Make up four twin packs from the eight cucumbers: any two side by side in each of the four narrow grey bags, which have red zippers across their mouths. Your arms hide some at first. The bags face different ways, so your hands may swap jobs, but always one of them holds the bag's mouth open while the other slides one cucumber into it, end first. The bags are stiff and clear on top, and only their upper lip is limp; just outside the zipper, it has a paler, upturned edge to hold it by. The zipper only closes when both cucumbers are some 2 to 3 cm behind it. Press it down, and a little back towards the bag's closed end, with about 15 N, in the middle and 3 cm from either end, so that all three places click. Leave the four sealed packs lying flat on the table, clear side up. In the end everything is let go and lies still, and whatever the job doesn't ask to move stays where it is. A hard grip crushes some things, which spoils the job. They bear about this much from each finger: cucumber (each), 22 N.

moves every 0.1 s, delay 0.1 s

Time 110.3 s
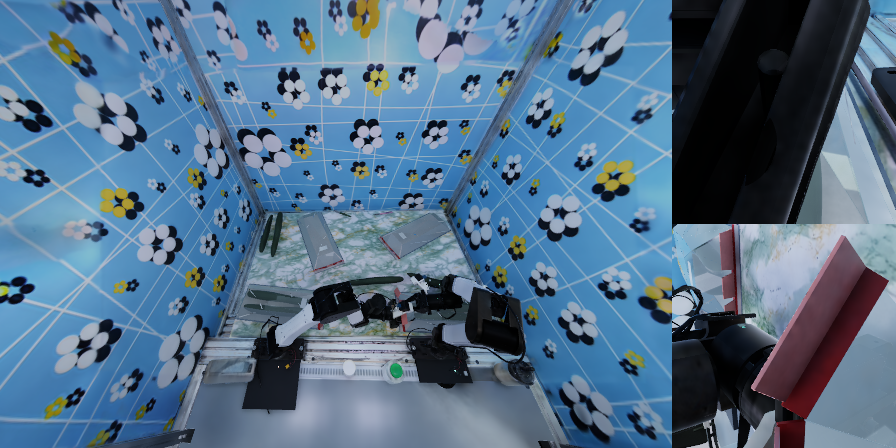C550 R559707318410544507544590499001 L565725311597523494494498400028

L425511504500501525528
L423507503499502527528
L431499499499502526515
L439495496498502524500
L445493494497502523500
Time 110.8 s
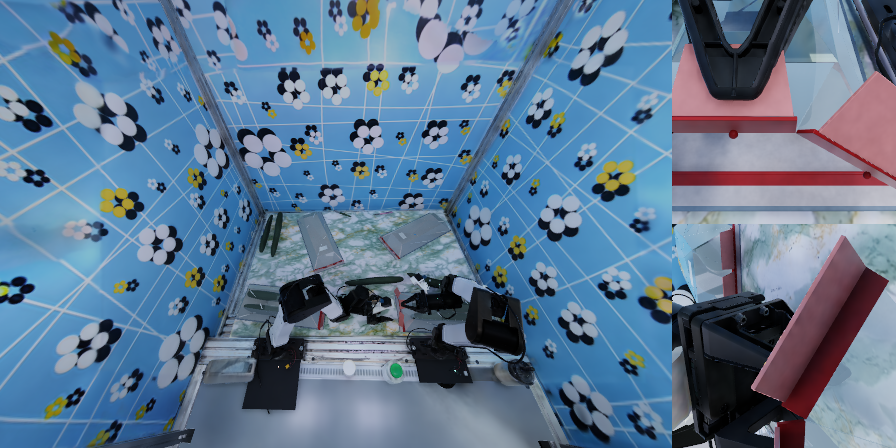C550 R558707318410544507544590499001 L544716314590543496496499400055

L445494494496502523500
L444495499495499521500
L443495504495496519500
R503509503494504487500 L435498518494490516500
R505517506489508474500 L427501530494484513500
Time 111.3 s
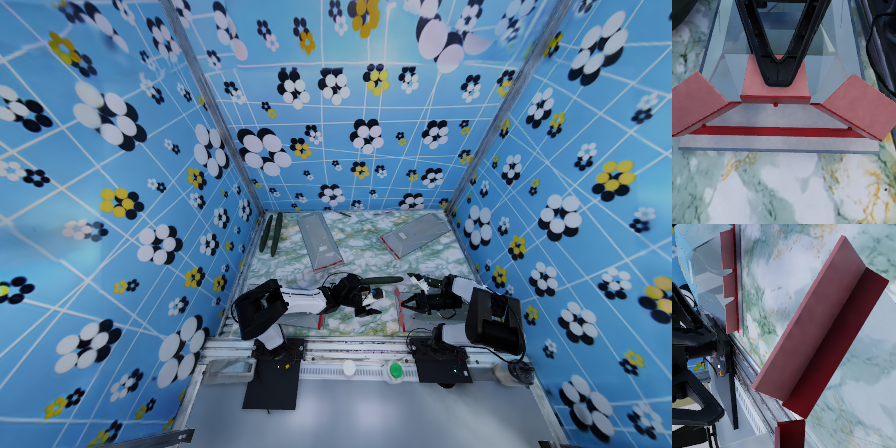C550 R558708318411545507545589499001 L531704319585553501502498400055

R506519507489510466500 L419507541493479512500
R509520509491512463500 L417512542491477511500
R511520511492514462500 L419514541491477509500
R512519512494514462500 L421514539490477508500
R513517515496515462500 L422513538490477507500
